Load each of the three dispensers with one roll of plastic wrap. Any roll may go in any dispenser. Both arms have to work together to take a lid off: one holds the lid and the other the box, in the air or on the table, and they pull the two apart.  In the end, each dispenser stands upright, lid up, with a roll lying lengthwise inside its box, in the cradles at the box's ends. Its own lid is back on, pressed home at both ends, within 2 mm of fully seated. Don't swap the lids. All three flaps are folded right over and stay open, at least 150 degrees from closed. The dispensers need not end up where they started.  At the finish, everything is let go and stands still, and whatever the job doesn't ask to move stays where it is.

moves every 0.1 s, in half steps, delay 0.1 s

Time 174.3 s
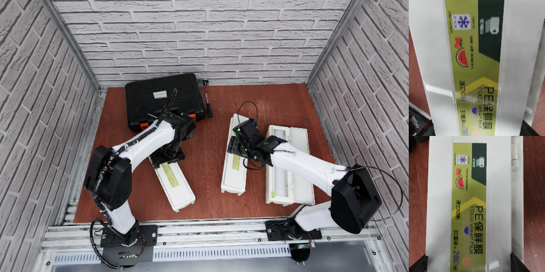C560 R539696350483585550595528485071 L465696330472596491584529547071

R504492490492500466527 L510494504517502473527
R504488492490500451518 L510490504524502459519
R508490490491502441500 L516490509527500447500
R516486493493504438500 L516482509529502443500
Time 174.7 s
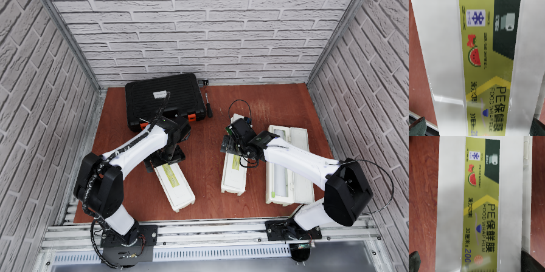C560 R536696350494589546598513487097 L463697328483599498586516549096

R524482495493506436500 L519474511531502441500
R526476495495506436500 L525470513533506442500
R530472495495506436500 L527468515533506444500
R534470492495504434500 L529468515533506444500
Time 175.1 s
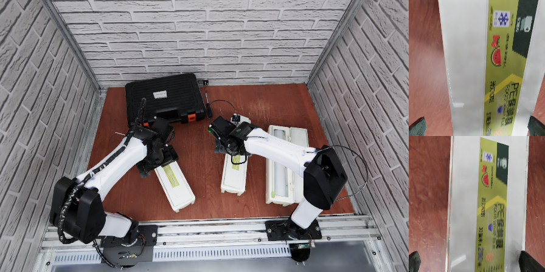C560 R534695351518589542598486487097 L462696327507599511585488551096

R538470492495504432500 L531464518535508444500
R541468490495502432500 L531460520535508442500
R541466490495502430500 L533458520537508442500
R547466488499502444500 L539460522530510453500
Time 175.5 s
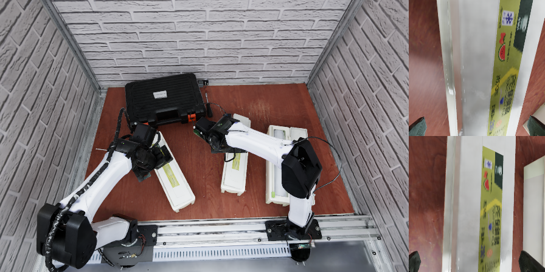C560 R535694351540583538591462488097 L462695327529593523579464550096

R553466487500500456500 L545462526526510465500
R551462486502500468500 L543458528519510477500
R542460492503500476500 L535458524515508483500
R542450494505500482500 L537450522513506487500
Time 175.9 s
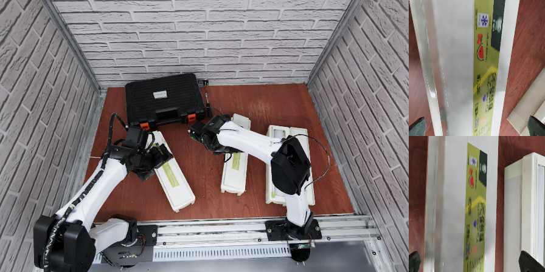C560 R538693350550579536586450489097 L465693329538588528576453546096

R548440494505500484500 L543438526511506487500
R558430493507500488500 L552428533510504491500
R569424489506498490500 L554428535508502492500
R581430488506498496500 L558436535504500498500
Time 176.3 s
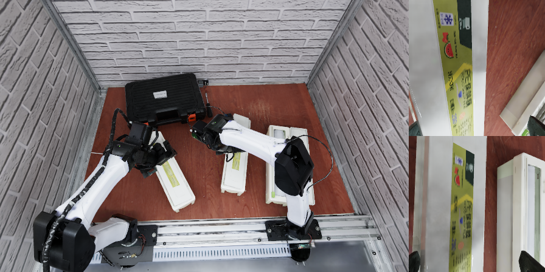C560 R542688349550579537586451487097 L470688332539588527577452543096

R585438488504498498500 L560442539502498504500
R587452490506498506500 L562452541498498510500
R578462492507496514500 L560460541493496516500
R573478490507496520500 L556474539491496522500
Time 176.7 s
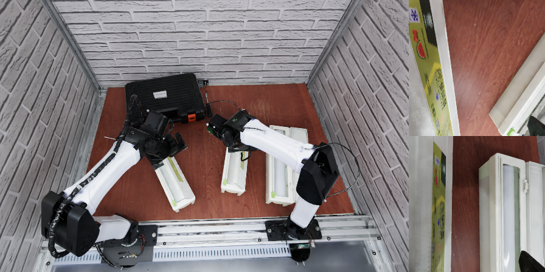C560 R555682347546580538589456486097 L480683337534591523580459543096

R560486493507494522500 L550482533491494522500
R546494496507494522500 L539488526493494520500
R532494500507494522500 L527486517491494520500
R524492501507494526500 L521482515491496522500
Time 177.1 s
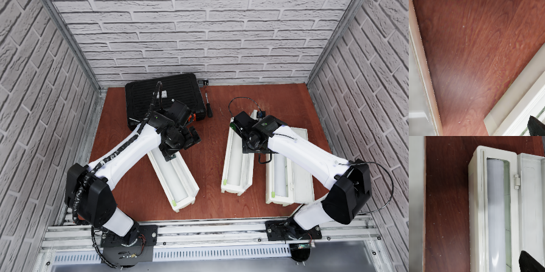C560 R564682345535585539594468484097 L488684342522596518584472546096

R512488503507494518500 L513480511495496516500
R518474501506496510500 L516468509498496510500
R522462497504496502500 L518456507
R522466495 L520456509
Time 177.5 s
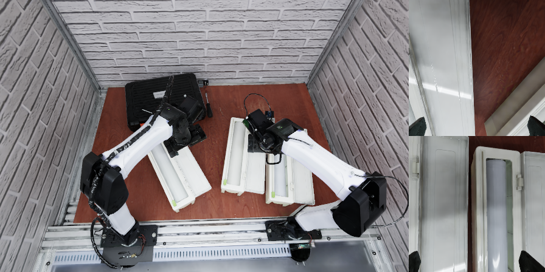C560 R567681345527587541596477485097 L491682344514598515586480547096

R518470497 L516468505
R512474497 L504482496
R510478496 L504486498
R510478496 L508484500
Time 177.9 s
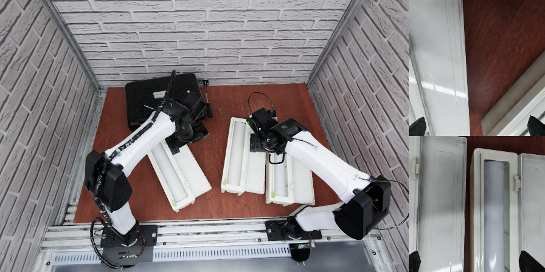C560 R568680345526587541597478486097 L491680345513598514586481548096

R510478496 L510482502
R508478498 L508484502
R508484498 L506490502
R508492500 L504496500
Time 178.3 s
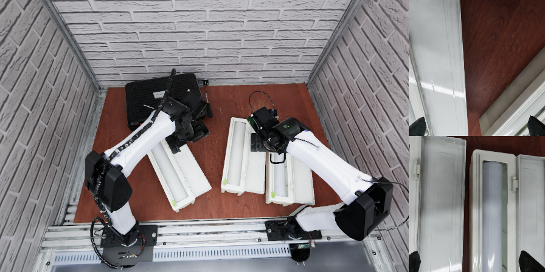C560 R568677344526587542597478486097 L492678345515598516585480548096

R506498500
R504500502
hold
hold
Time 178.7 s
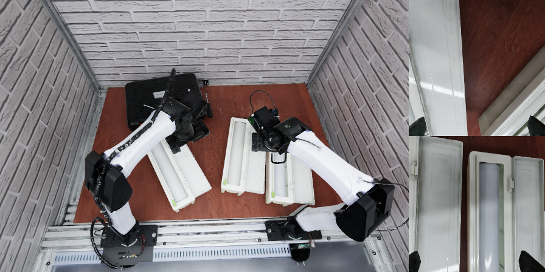C560 R569677344527587542596477486097 L492678345515598516585480548096

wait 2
R504488490 L497486488
R509476478 L491474478
R520446453 L482446451
R529422431 L473418429
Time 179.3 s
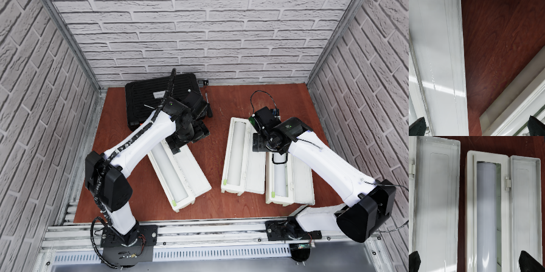C560 R570674342527586542596476486097 L492678343513598514586482548096

R529426431 L471408429
R525444437 L471416437
R516480457492500496500 L476452459
R509500474490502496500 L481482475
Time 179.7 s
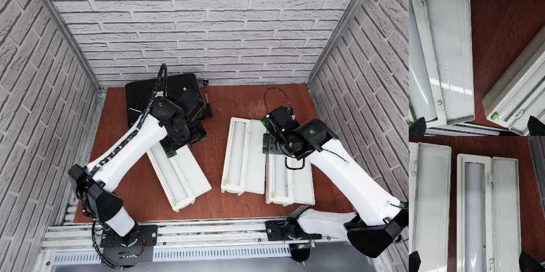C560 R574662334526586545596478485097 L490665334516597516585478547096

R503506486494502498500 L487496487
R498506492 L490496492
R496504496 L492494496
R496504496 L492494496
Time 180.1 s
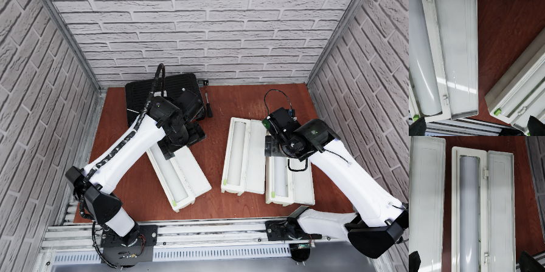C560 R575662333527586543596477485097 L489665333515598515585480548096

R496504496 L492494496
R496504498 L494494496
L494496498
L496498498
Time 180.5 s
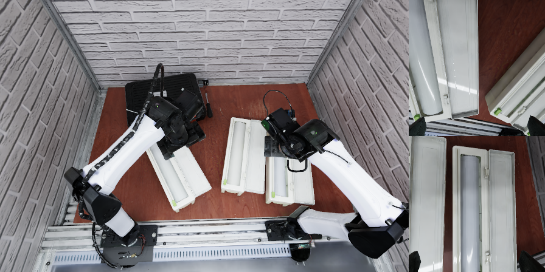C560 R575663333527586543596477485097 L489664333515598516585479548096

hold
L498506500
L498506500
L500506500
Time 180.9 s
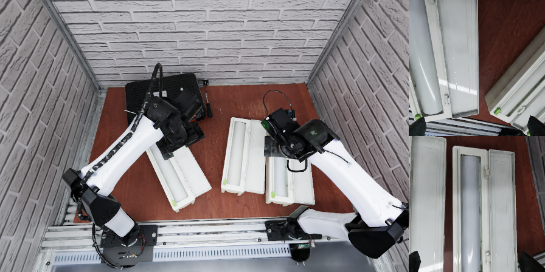C560 R575663333527586543596477485097 L488664332515598516585479548096

L500502500
hold
hold
hold
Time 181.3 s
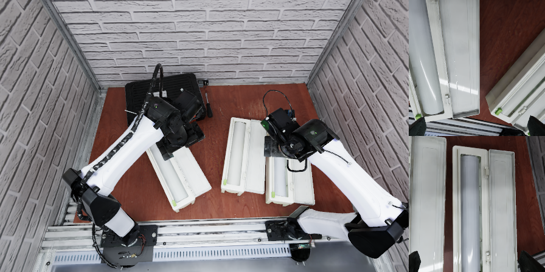C560 R575663333527586543596477485097 L488664332515598516585479548096

hold
hold
hold
hold
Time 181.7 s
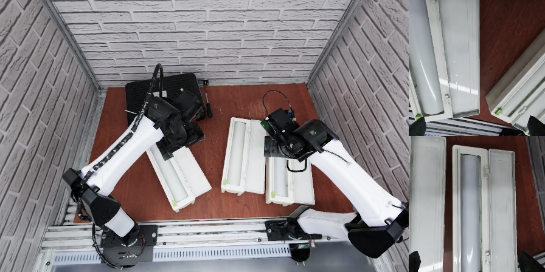C560 R575663332527586542596477485097 L488664332515598516585479548096

hold
hold
hold
hold
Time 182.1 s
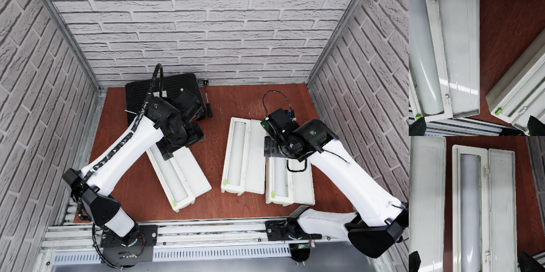C560 R575663332527586542596477485097 L488664332515598516585479548096

done
